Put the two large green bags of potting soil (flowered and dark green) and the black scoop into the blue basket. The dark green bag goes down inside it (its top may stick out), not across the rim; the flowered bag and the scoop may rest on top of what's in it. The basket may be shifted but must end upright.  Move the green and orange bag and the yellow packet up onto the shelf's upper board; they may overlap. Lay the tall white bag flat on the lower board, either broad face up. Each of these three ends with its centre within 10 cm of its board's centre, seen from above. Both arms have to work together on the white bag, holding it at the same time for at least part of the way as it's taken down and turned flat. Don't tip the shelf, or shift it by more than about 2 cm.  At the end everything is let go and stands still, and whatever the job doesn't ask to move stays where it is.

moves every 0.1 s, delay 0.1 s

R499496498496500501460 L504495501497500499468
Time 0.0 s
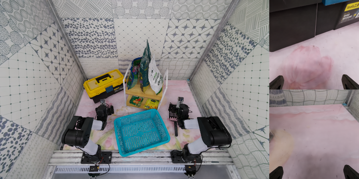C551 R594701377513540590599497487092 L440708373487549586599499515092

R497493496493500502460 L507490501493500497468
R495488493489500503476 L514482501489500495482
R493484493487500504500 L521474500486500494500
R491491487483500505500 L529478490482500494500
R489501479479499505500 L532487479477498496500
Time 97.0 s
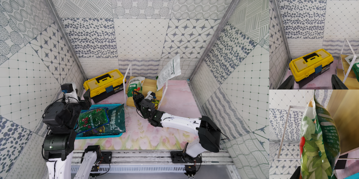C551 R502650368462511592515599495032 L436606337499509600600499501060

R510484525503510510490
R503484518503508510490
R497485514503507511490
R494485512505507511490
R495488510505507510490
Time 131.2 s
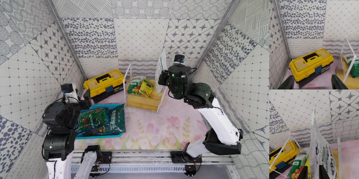C551 R541595361492529595597523501017 L436606337499509600600499501060

R513459496513506513490
R513459496513506513490
R513460496513506513490
R513460496513506513490
R513461496512506512490
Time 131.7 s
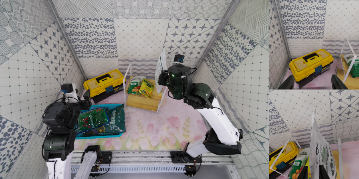C551 R540594360492528596597524501017 L436606337499509600600499501060

R512464496511505511490
R510470496509503510490
R506480498507502507490
R501490499504500504490
R498497500
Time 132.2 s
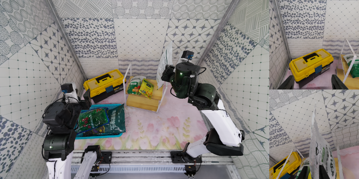C551 R544585360496518598595531498016 L436606337499509600600499501060

R495503501
R493506502498497499490
R493508502498497499490
R494507501498497499490
R494507501498498499490
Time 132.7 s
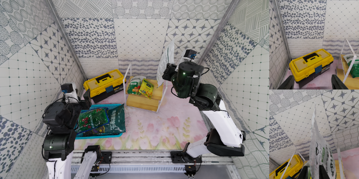C551 R545583359497515599594534498016 L436606337499509600600499501060

R496503500
hold
hold
hold
hold
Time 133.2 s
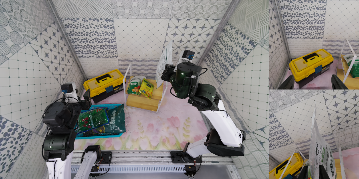C551 R543584359495516599594534500016 L436606337499509600600499501060

hold
hold
hold
hold
hold
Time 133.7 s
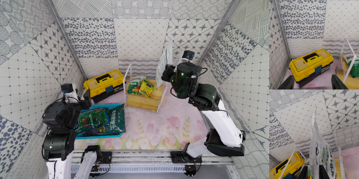C551 R544585359495517598594533499016 L436606337499509600600499501060

hold
hold
hold
hold
hold
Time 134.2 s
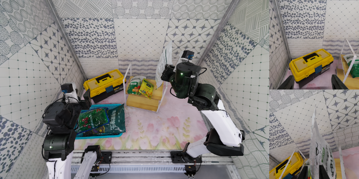C551 R543585359495517598594533499016 L436606337499509600600499501060

hold
R493501494499492497490
R484502487498484493490
R479502478498478491490
R479499470499474490490
R486496464500473490490
R494494460501474490490
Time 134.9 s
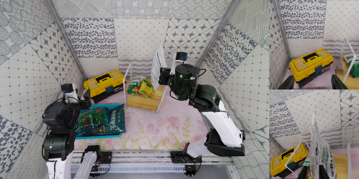C551 R536587355478521595595526517016 L436606337499509600600499501060

R500494459502476490490 L505500500499503502500
R501496458502477489490 L509501500498505503500
R500498459502477488490 L518501499496510507500
R499499459503477488490 L526501498495514510500
R499497457504476489490 L530502496494518512500
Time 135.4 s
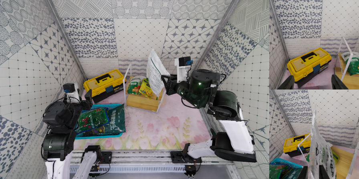C551 R535585342456524587590517540016 L438606337503510599600501497060

R499494454506475490490 L531505495494519513500
R500491454508474492490 L531507493494519513500
R500489455509474494490 L534508491495520513500
R499491459511473494490 L535509488495522513500
R496494461512472494490 L534510487496522513500
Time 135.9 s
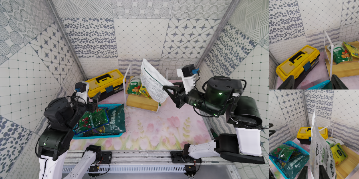C551 R533584324434527570573505568016 L452606335527517595594515470060

R494501465514472494490 L532510486496522513500
R491510468515471493490 L533511485496523513500
R490520474515473492490 L531511483497523512500
R489522479516475493490 L531511481497523512500
R488521483517476495490 L530512478497523511500
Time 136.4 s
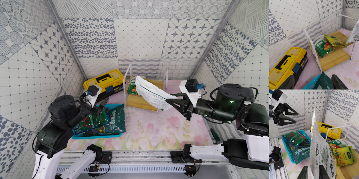C551 R535592313419531550549491586016 L464609331548527584580526446060

R487520484519476497490 L529511477498523511500
R487520485519475498490 L526512476498523511500
R487521485520475498490 L525513474498524511500
R489508487517479501490 L518509480499518508500
R488509487517479502490 L517510477499518508500
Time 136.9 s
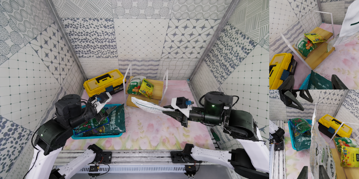C551 R534607310415538536530478593016 L474613324564535569561532427060

R489513487517479502490 L517511474499520509500
R490522488517479501490 L518510470499522509500
R492526489515480500490 L517511471499522509500
R492513491512484502490 L512509478499516507500
R493509494510488503490 L512508479499517507500
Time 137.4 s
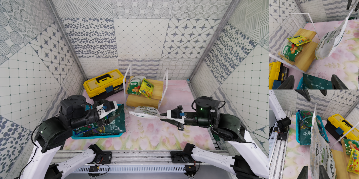C551 R533622307413543524510468594016 L481616315575542551536538415060

R494506496508490504490 L513506479499518506500
R496505497507492505490 L513504480499517505500
R496500497506493505490 L514503481498517505500
R495494496506493505490 L514502483498516504500
R494490495506492506490 L513500485499515503500
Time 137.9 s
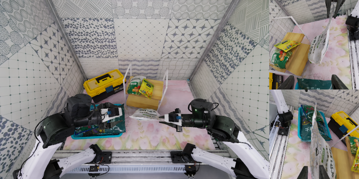C551 R533628307413545522506467594016 L485618310579548538519539410060

R494489495506493506490 L511501486499513502500
R494489495506493506490 L510500486499512501500
R494490496506493506490 L509498487499511501500
R495490496505494505490 L509497488499511500500
R496493496504495504490 L509497489499510501500
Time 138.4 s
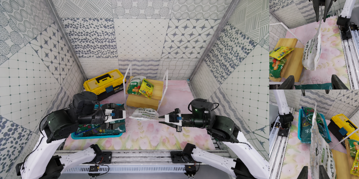C551 R532628307412543521504465593016 L490618307582550527506539408060

R498495497502497503490 L507498490499509501500
R499498498 L504498490499507500500
L501499491499505500500
R500502501 L500499492499504500500
R500502502 L500500492498504500500
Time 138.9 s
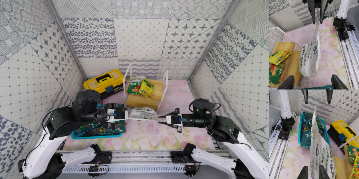C551 R531625306409538518502461592016 L492617306583551522500540408060

R501502502 L499499493498503500500
R501501501 L499499494499503499500
L500500496
L500501498
hold
